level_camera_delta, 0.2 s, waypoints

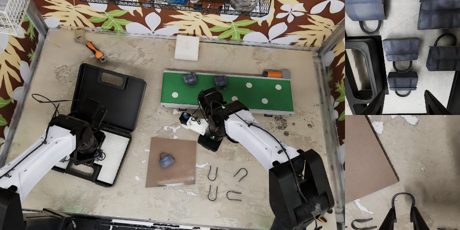R 129 836 240, -10 99 0, 48 5 88, 26. L -247 822 199, -9 100 2, 33 1 95, 55. Camera 875, 1 93 37, 100 -1 0

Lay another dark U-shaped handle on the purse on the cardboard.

R467487492503520495490 L500500500500500500499
